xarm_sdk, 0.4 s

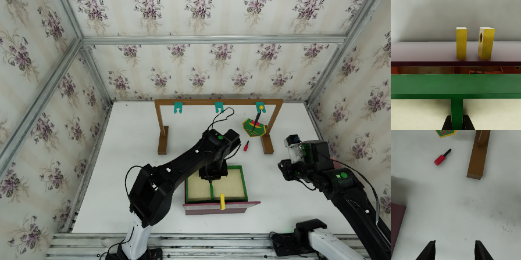R 239 -278 180, 63 7 -78, 10 -99 0, 38. L 243 0 120, 1 1 -100, -7 -100 -1, 8. Camera -109 95 891, 61 -6 -79, -10 -99 0
right.set_servo_cartesian([239.2, -277.9, 179.6, -179.8, -39.0, 5.7])
right.set_gripper_position(339)
left.set_servo_cartesian([243.3, 0.0, 120.5, -179.2, -0.3, -3.9])
left.set_gripper_position(71)

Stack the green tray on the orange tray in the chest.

right.set_servo_cartesian([239.5, -277.7, 179.9, -179.7, -39.0, 5.7])
right.set_gripper_position(338)
left.set_servo_cartesian([243.8, 1.1, 113.9, -179.1, -0.3, -3.8])
left.set_gripper_position(0)
